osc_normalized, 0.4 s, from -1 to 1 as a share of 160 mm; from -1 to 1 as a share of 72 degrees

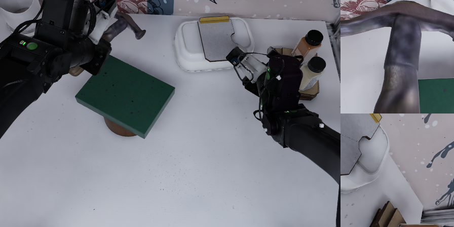R 488 -253 164, 92 -8 -37, 29 -50 82, 57. L 451 144 248, 68 -19 -71, -47 -85 -22, 31. Camera -12 4 833, 45 -3 -89, 1 -100 4

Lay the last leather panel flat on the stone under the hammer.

[-0.008, 0.144, -0.124, -0.142, -0.053, 0.105, -0.10, 0.000, 0.000, 0.000, 0.000, 0.000, 0.000, 0.99]
